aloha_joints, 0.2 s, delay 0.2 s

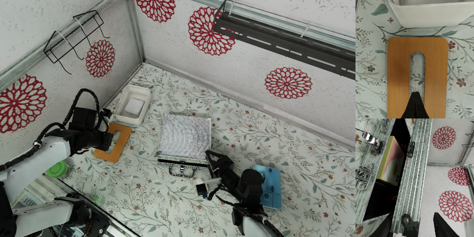R joints 26 118 50 45 -37 -99, 390 2 92, 40 87 -27, 16 23 96, 52. L joints 21 78 38 -27 2 8, 272 399 57, 40 10 -91, 22 -98 -1, 0. Camera 154 -3 764, 42 24 -87, 49 -87 -1
[0.373, 1.365, 0.667, -0.465, 0.035, 0.131, 0.00, 0.447, 2.055, 0.877, 0.794, -0.652, -1.730, 0.56]

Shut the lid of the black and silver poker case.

[0.373, 1.374, 0.639, -0.462, 0.036, 0.134, 0.00, 0.382, 2.107, 0.864, 0.841, -0.743, -1.785, 0.56]
